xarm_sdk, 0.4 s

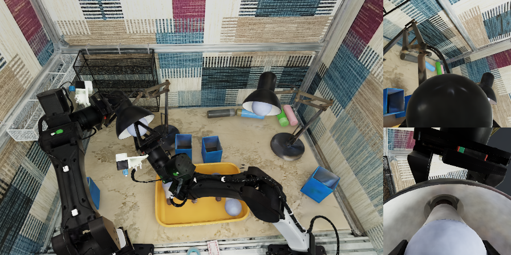R 279 243 370, 63 57 53, -41 -34 85, 64. L 337 296 415, 74 -64 -19, -17 -46 87, 58. Camera -163 71 886, 65 0 -76, 1 -100 0
right.set_servo_cartesian([279.3, 242.7, 369.6, 58.0, 1.4, 131.6])
right.set_gripper_position(591)
left.set_servo_cartesian([337.2, 296.5, 414.9, 102.6, -26.5, 43.3])
left.set_gripper_position(531)

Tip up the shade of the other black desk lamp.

right.set_servo_cartesian([283.7, 244.4, 374.2, 59.2, 0.5, 130.7])
right.set_gripper_position(541)
left.set_servo_cartesian([338.4, 296.6, 414.5, 102.8, -27.3, 42.9])
left.set_gripper_position(366)
